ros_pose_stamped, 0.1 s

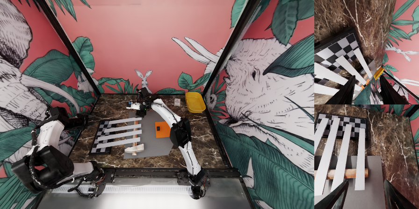R 388 100 170, 7 63 -78, 99 8 15, 70. L 306 394 176, 61 -36 -71, 73 -9 68, 49. Camera -43 -67 796, 64 1 -77, 3 -100 1
right_pose: {position: {x: 0.3878, y: 0.0997, z: 0.1697}, orientation: {x: -0.621, y: -0.710, z: -0.273, w: 0.193}}
right_gripper: {position: 0.0701}
left_pose: {position: {x: 0.3062, y: 0.3936, z: 0.1764}, orientation: {x: 0.726, y: 0.572, z: 0.140, w: 0.356}}
left_gripper: {position: 0.0493}

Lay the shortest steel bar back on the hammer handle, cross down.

right_pose: {position: {x: 0.3810, y: 0.0829, z: 0.1775}, orientation: {x: -0.613, y: -0.718, z: -0.261, w: 0.199}}
right_gripper: {position: 0.0697}
left_pose: {position: {x: 0.3064, y: 0.3939, z: 0.1767}, orientation: {x: 0.726, y: 0.572, z: 0.140, w: 0.355}}
left_gripper: {position: 0.0504}
